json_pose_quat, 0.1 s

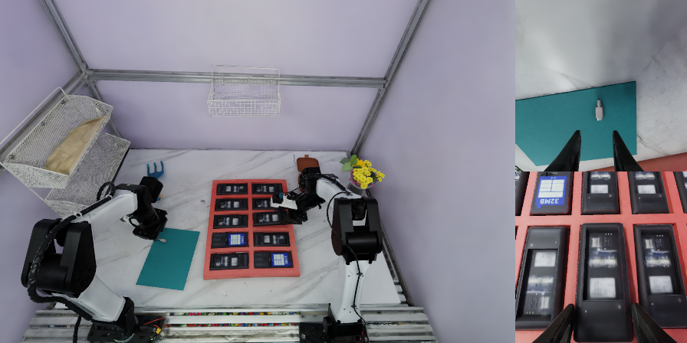R 376 -160 58, -4 62 -78, 100 7 0, 55. L 277 286 60, -1 0 -100, 97 -23 -1, 31. Camera -98 -54 862, 65 0 -76, 3 -100 3
{"right": {"position": [0.376, -0.160, 0.058], "rotation": [0.240, -0.645, -0.690, -0.224], "gripper": 0.055}, "left": {"position": [0.277, 0.286, 0.060], "rotation": [0.003, -0.786, -0.619, 0.001], "gripper": 0.031}}

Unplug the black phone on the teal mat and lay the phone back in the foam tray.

{"right": {"position": [0.376, -0.161, 0.057], "rotation": [0.239, -0.646, -0.690, -0.220], "gripper": 0.040}, "left": {"gripper": 0.032}}
